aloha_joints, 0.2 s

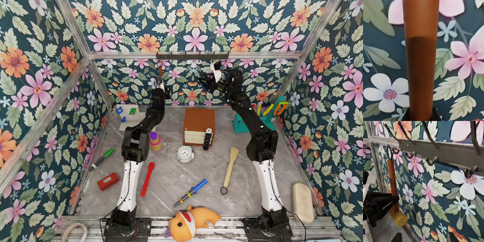R joints 14 145 146 -1 -38 -1, 645 -47 330, 62 78 -1, 78 -62 0, 41. L joints -12 143 118 26 -12 -1, 710 190 224, 100 0 0, 0 -100 0, 17. Camera -119 66 889, 64 1 -77, 0 -100 -1
[-0.201, 2.498, 2.060, 0.451, -0.209, -0.017, 0.18, 0.243, 2.530, 2.554, -0.022, -0.661, -0.013, 0.44]

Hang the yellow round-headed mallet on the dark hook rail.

[-0.199, 2.511, 2.085, 0.441, -0.202, -0.015, 0.00, 0.243, 2.530, 2.554, -0.022, -0.661, -0.013, 0.44]
